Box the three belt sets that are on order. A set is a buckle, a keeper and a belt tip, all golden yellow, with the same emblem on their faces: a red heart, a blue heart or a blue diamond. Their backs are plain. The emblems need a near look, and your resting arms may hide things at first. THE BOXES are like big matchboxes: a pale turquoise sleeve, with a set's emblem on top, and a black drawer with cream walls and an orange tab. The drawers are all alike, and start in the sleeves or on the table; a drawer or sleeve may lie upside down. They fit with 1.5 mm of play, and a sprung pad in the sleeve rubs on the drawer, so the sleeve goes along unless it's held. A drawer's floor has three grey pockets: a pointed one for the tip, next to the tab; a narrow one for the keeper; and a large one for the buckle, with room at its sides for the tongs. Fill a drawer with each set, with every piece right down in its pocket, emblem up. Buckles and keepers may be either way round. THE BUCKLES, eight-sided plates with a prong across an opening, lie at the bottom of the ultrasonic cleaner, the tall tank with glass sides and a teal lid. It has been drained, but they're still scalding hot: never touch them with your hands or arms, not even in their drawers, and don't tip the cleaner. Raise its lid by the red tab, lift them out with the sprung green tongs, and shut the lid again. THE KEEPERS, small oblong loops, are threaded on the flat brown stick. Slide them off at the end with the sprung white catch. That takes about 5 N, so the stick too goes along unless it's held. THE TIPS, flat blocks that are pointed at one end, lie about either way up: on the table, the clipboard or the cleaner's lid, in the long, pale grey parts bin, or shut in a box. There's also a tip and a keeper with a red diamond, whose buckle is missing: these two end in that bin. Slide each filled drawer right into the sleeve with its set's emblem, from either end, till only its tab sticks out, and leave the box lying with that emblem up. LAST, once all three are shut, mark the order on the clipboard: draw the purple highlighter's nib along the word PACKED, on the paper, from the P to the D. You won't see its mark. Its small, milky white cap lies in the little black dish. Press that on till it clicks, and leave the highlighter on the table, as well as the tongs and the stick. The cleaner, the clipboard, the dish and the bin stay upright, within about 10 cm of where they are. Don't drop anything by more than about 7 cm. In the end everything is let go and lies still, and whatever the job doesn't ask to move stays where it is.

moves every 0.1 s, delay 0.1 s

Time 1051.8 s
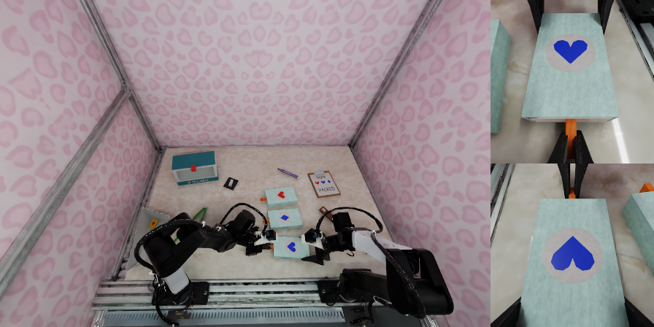C551 R561718314422562504506501600080 L529720316580560494493500400008

L501499502
hold
hold
R500500499499500500514 L500499501500499500518
R500500499499500500513 L500499502500499500518
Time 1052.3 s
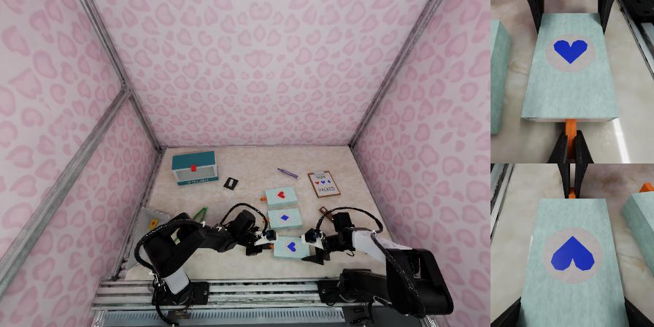C551 R561718314422562504506500600080 L529720316580560495493500400010

R500500499499500500512 L500500502500499500514
R497496496497500503500 L493505503
R496495496497500504500 L491508502499498503500
R496495496497500504500 L491508500499498503500
R496487496497500504500 L482500502499498503500
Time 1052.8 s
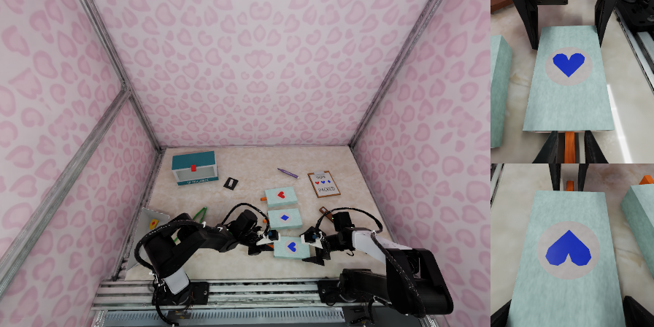C551 R562720315425565506505498600091 L531717316581558494491502400025

R496480496497500504500 L473493503499498503500
R500467498499500504500 L466476505499497503500
R504458498499501504500 L466463504499498503500
R504457506498502504494 L469471509496495505500
R501460512497502504494 L474484515493492508500
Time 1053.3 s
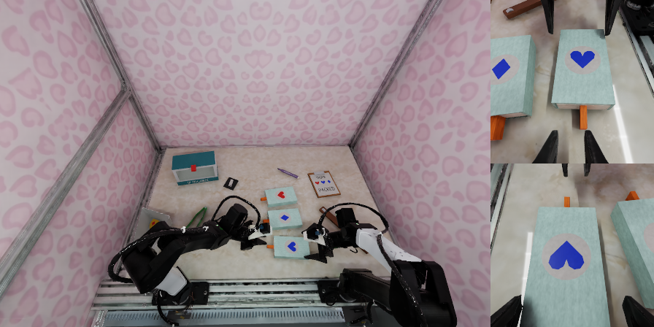C551 R563711316424565507506497600091 L522708321582558501498503400025

R499464518496502504500 L478494521491489509500
R498467524496504504491 L479499523491487510500
R498469529496505504491 L480499527492485510500
R497471532496506503495 L481500530493484510500
R497479522496505503500 L485503521495488508500
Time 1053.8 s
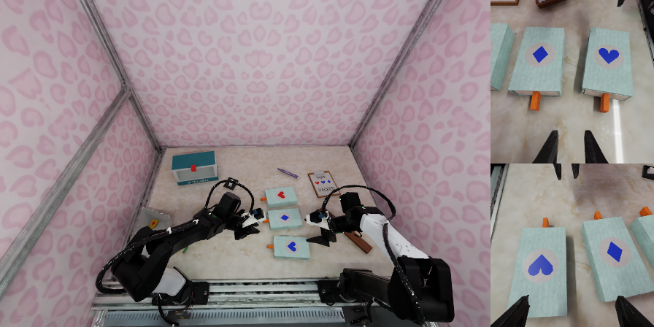C551 R564698327424565510510497599078 L516703330577563508513497401025

R497485525497505503489 L484507522494487509500
R498489530497506503489 L483508524493486509500
R498488541498507502494 L482505532494483509500
R497489533500505502500 L485504525495487508500
R498490535501505501490 L484505524495487508500
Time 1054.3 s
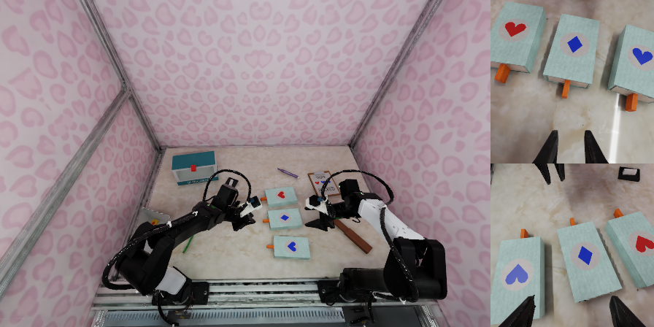C551 R565694339425564512517502598068 L511703340571568516528493404025

R498494538501506501490 L483506525494486508500
R499495546501507501494 L481506531494483509500
R499496536502505500500 L484506524495486508500
R499495537503506500491 L484506524495486508505
R500495540503506499491 L482507525494485509505
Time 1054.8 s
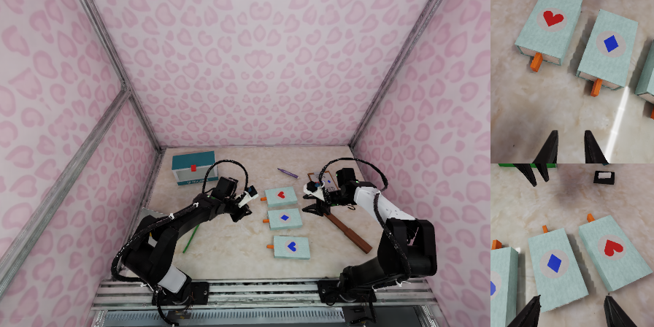C551 R564693352425564516524503597056 L507703349564573523543491410026

R500496549502507499495 L480506531494483509500
R500497539502506499500 L483505524495487508500
R500498538502506499493 L482506523495486508500
R500498540502506499493 L481507525494485509500
R500498550503507498500 L479507530494483509500
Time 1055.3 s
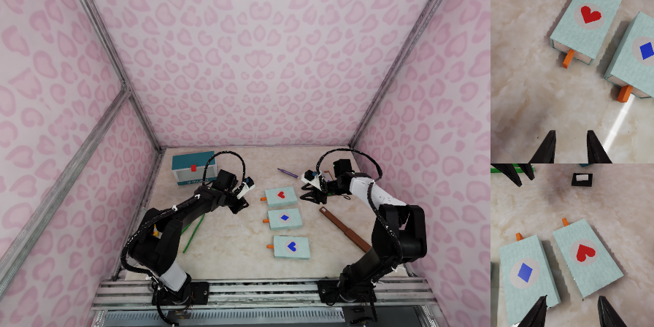C551 R565693366426564521530504595045 L503703359556578529557490418029

R500499539503506498500 L481507523495486508500
R500499538503506498500 L480507522494486508500
R500499541503507499500 L480507523494485509500
R501499551503507499500 L478507530494483510500
R500500539503506499500 L480507521495486508500
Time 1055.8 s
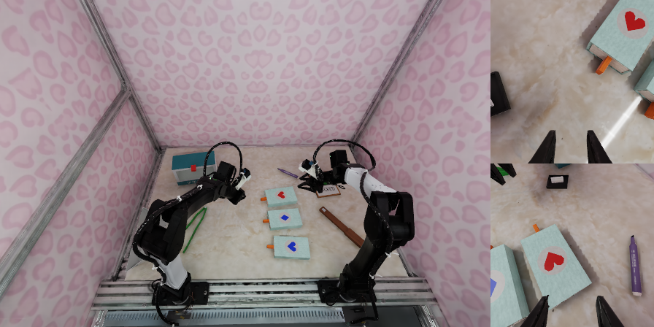C551 R565694381428565525537504593043 L499704369546582533570490429029

R500500539503506499495 L479509520494485509500
R500499541503507499495 L478509522493485509500
R500499551503507498500 L477509529493483510500
R500499540503506498500 L479509521494486508500
R500506536503506499500 L478511519493485509500
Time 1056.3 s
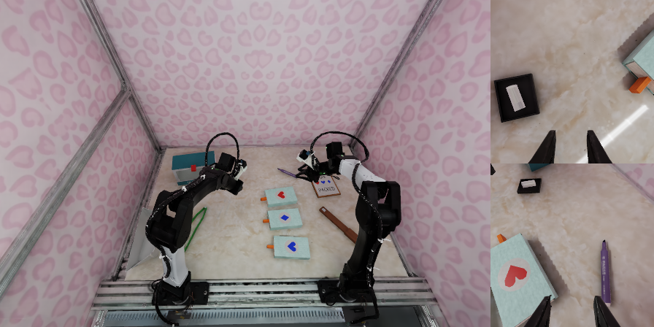C551 R565696396430565530543504590039 L494704380536586537581491441029

R500513535502506499500 L477513520493484509500
R499516541503506499500 L477513526493483510500
R499511534504505499500 L478512517494486509500
R499511522504504499500 L479512512494487509500
R498510515505503499500 L481510509494489508500
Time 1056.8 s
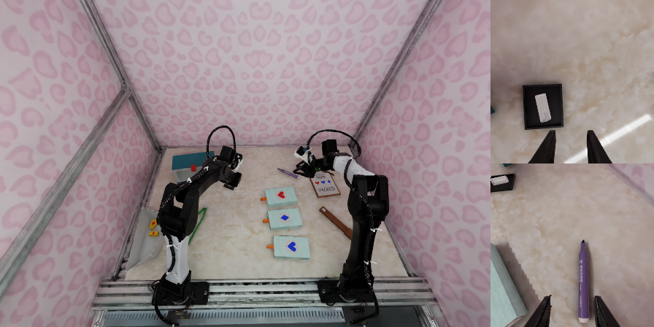C551 R566704406433566533548506588039 L490707390525589537589494455029

R498512513505502499500 L482510512495489507500
R498517510504501499500 L482510510495490507500
R498519507 L482511506495491507500
R498518505 L484509504495493507500
R498514505503501499500 L485509504495493507500
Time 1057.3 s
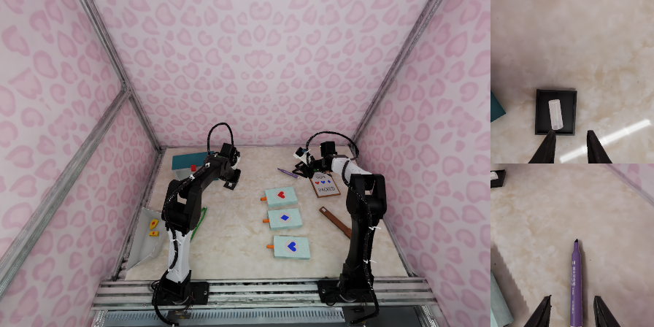C551 R566708409433566535549504587039 L488708394520591536593495463029

R498513505503501499500 L486508504496494506500
R498513506503501499500 L486509503496494506500
R498514506 L485509502496494506500
R498512505 L486508502496495506500
R498509504 L488507500497496506500
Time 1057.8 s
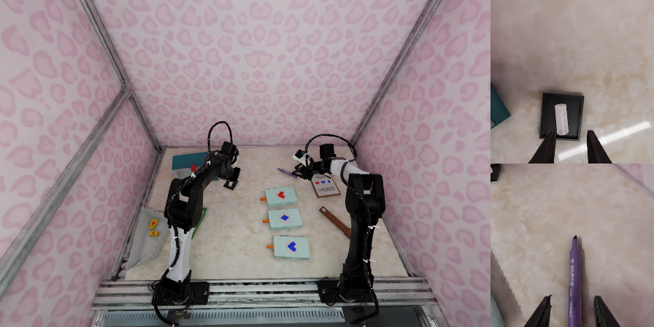C551 R566711409433565535549503587039 L487709397517592536594496467029

R498506504 L488507498497497506500
R498505503 L489506498497497505500
R498504502 L489506498497497505500
R499503502 L490506498497497505500
R500501502 L491506498497498504500
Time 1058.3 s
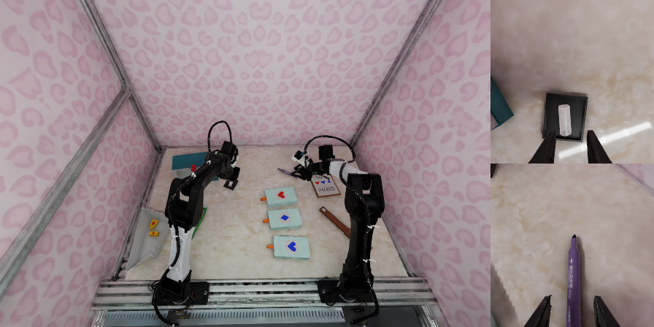C551 R565713410434565537549501587039 L486710397515592535595497469029

L493504498498498503500
L496502499
hold
hold
hold
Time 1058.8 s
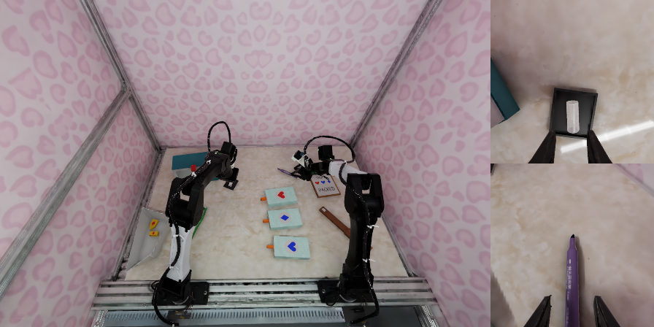C551 R565713410434565537550501587039 L483711396511594533596500471029

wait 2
R499506501
R497511501
R497512501
R496514501
R496512501
R496511501
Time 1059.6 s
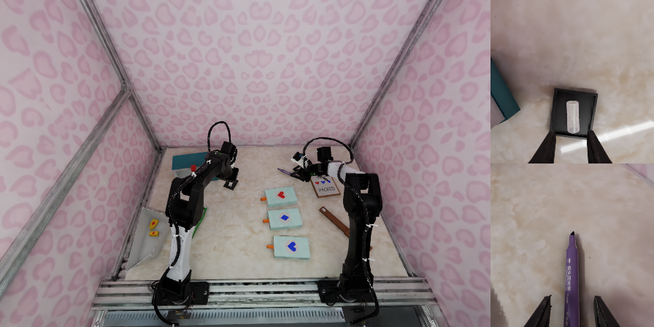C551 R565717411434565537550501587039 L483711396510594533596500471029

R497511501
R497511501
R497511501
R497510501
R497507500
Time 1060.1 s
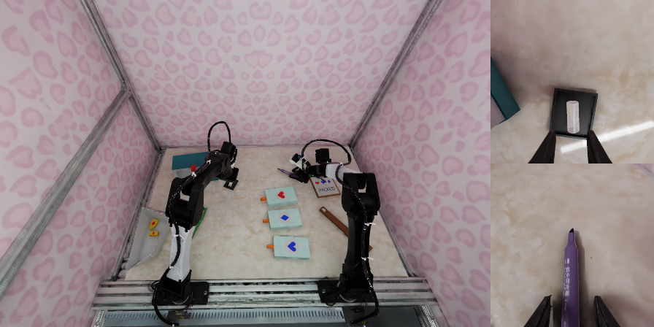C551 R564720411434565537550501587039 L483711396510594533596500471029

R498504500
R499503499
R499502499
R499503499
R499502499
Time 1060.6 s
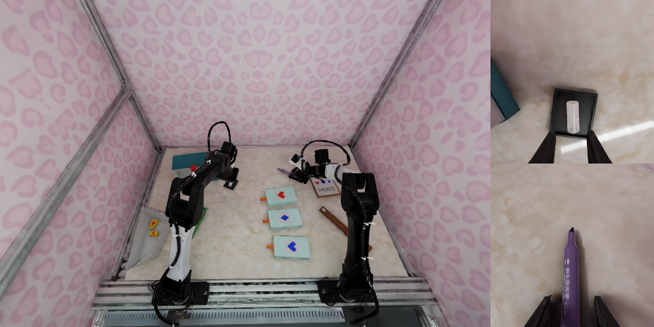C551 R563721411434565537550501587039 L483711396510594533596500471029

R499502499
R499502499
hold
hold
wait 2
R500501500499501500462 L503508501
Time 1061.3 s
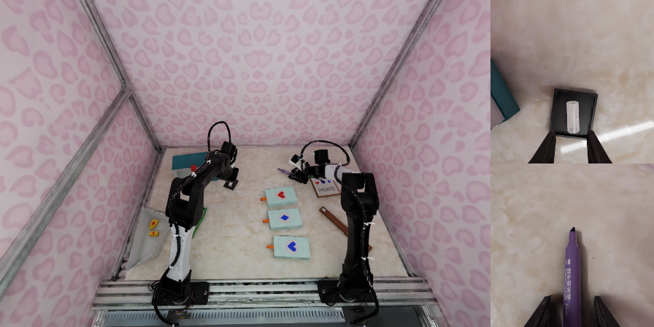C551 R563721411434565537550501587039 L483711396511594534596500471029

R500501499499501500462 L505515501
R501501499499501500485 L505522502500498500500
R501501499500500500487 L503527501499497500500
R501501499499500500487 L502526498498497501500
R501501499499500500487 L501525496
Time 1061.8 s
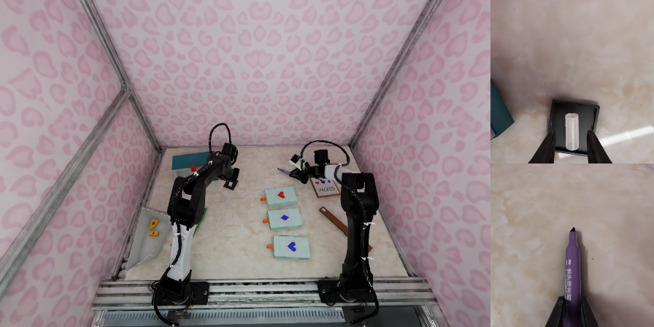C551 R563721412434565538550501587014 L484715399511593535596499473029

R501488499 L500518495
R501475498 L499512494
R506462494498503498490 L498509494
R511449491497505497490 L498509493
R511449493499505498490 L498509492
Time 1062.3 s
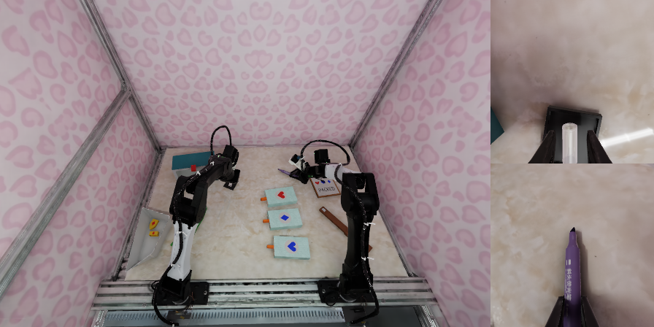C551 R564720410435567535551504586014 L485718400511593535597498474029

R517449488499509496490 L498509492
R523455481497513494490 L498508493
R520465482496511495490 L499504496
R525469479495514494490 L499501498
R530473477493516493490
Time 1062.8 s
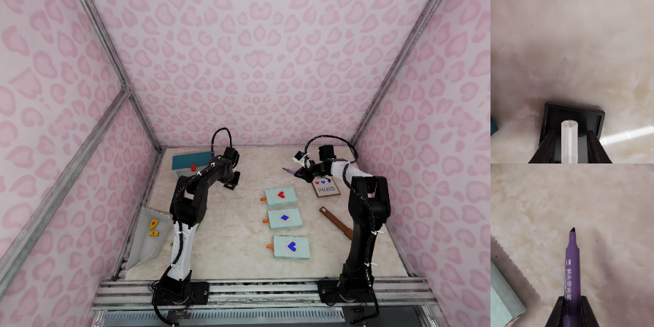C551 R568710403443574536559506580014 L484721398509594534597500474029

R535477468491519491490
R537475468491521490490
R537475467491521490490
R537478467491521490490
R538482466490521490490
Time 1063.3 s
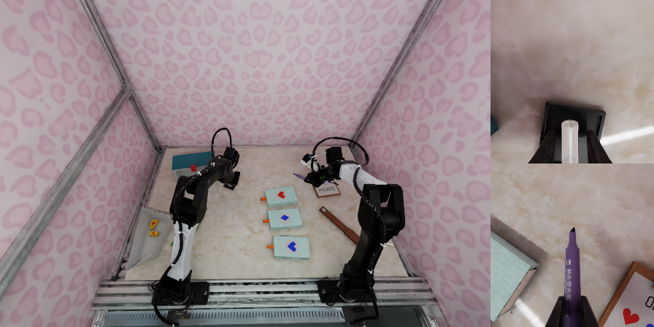C551 R578706391460585535576509565014 L484721398509594534597500474029

R538485464490522489490
R536487466490521490490
R532488469491519491490
R529489474493516492490
R521489482496511494490
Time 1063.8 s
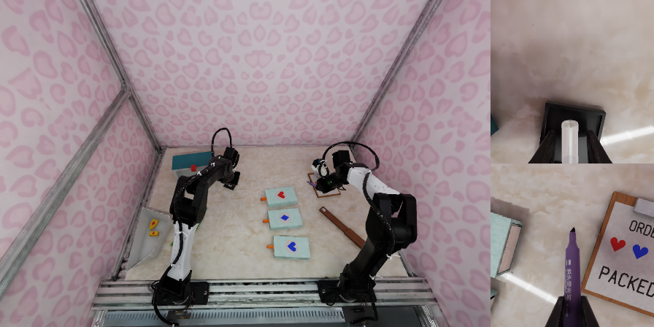C551 R589705379479593529589506544014 L484721398509594534597500474029

R517490485498509495490
R515490487499508496490
R515490487499508496490
R514489490500507496490
R513488492501506497490
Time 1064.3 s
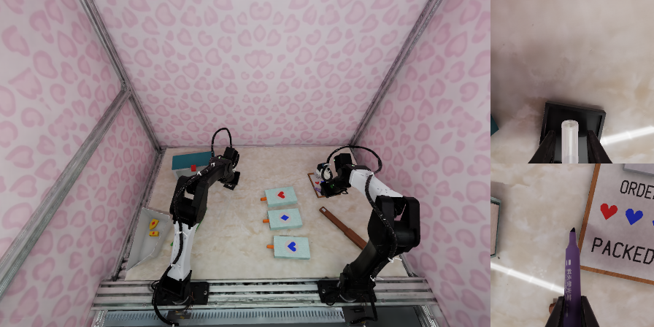C551 R594707373487596524594504535014 L484721398509594534597500474029

R512488492501506497490
R512488492501506497490
R512488492501505497490
R510488494501504498490
R508487496502503498490
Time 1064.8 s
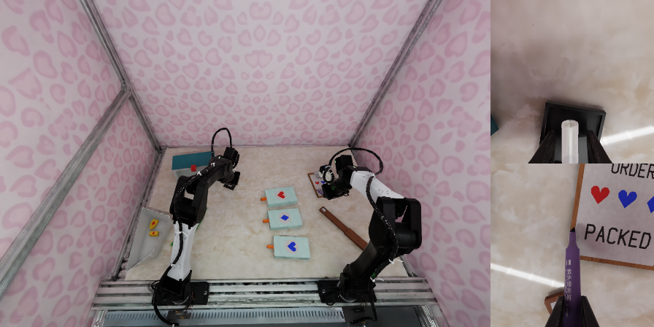C551 R596708371491597522595502530014 L484721398509594534597500474029

R506487497502502499490
R505486498503502499490
R505486498503501499490
R505486499503501499490
R504488499
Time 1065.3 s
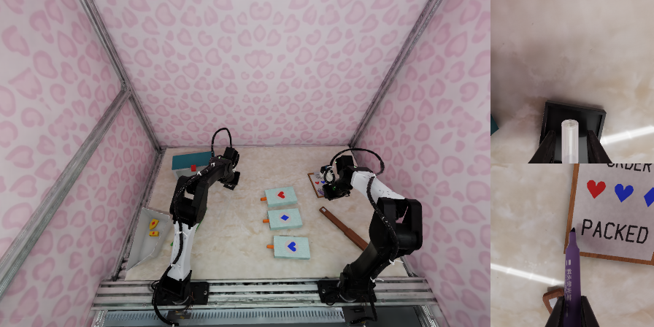C551 R597707370492597522596501528014 L484721398509594533597500474029

R503493500
R501497500
hold
hold
R500499502
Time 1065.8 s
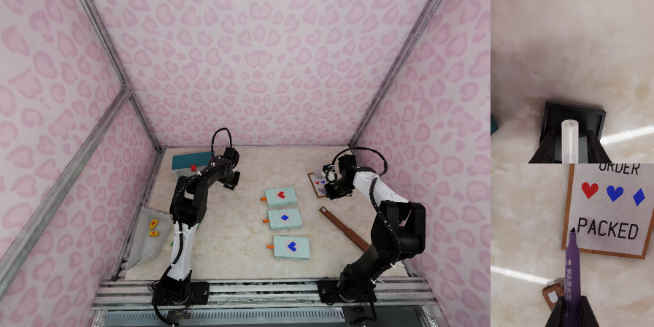C551 R598705369493597523596500528014 L484721398509594533597500474029

R500499502
R500499502
R500499502
R500499502
R500499502
R500499502
hold
R501505500
R502511498
R501514498
R500517497
R499516498
R499516499
R499514498
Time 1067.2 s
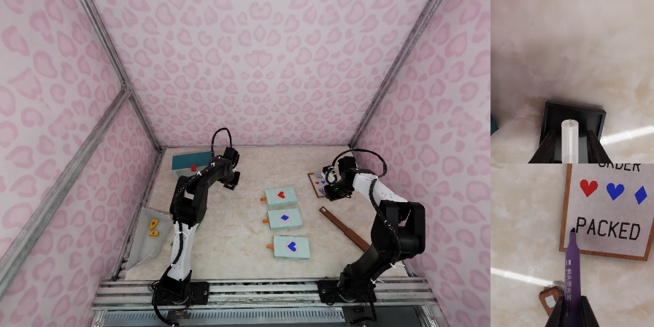C551 R599707369493597524596500527014 L484721398509594533597500474029

R499513497
R507511498
R515511499
R521512500
R521511501
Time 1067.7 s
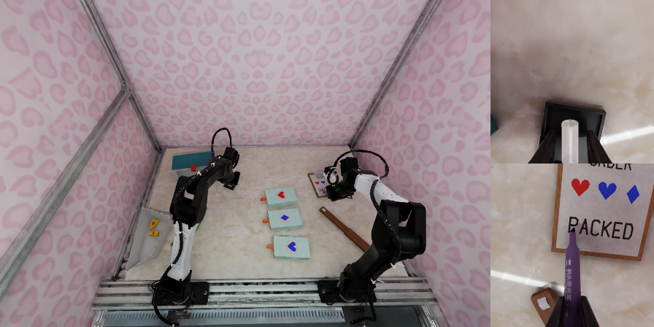C551 R602708370494597526596499526014 L484721398509594533597500474029

R519510503498498501490
R517507505499497502490
R517506506499497502490
R517507505499497503490
R509508502498497503490
